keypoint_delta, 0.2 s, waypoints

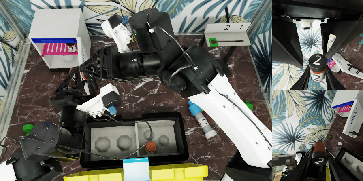R -105 420 269, -90 41 13, 43 83 36, 48. L -134 441 266, 6 -7 100, 42 90 4, 37. Camera 843, 0 89 45, 100 0 0

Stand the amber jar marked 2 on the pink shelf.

R500502500503507502500499498 L491505493504488499511508501
